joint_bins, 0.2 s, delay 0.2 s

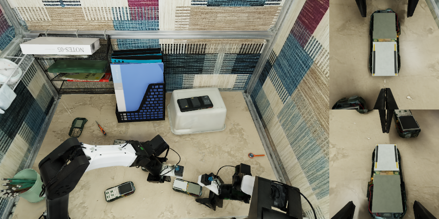R joints -14 84 21 -30 -55 -93, 178 -207 28, 16 80 -58, 98 -22 -2, 79. L joints -51 111 69 -25 26 47, 211 -72 45, -13 -54 -83, -98 22 1, 0. Camera -101 -67 879, 64 3 -77, 6 -100 1

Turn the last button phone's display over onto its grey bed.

128 128 128 127 128 128 229 130 129 120 143 135 126 0
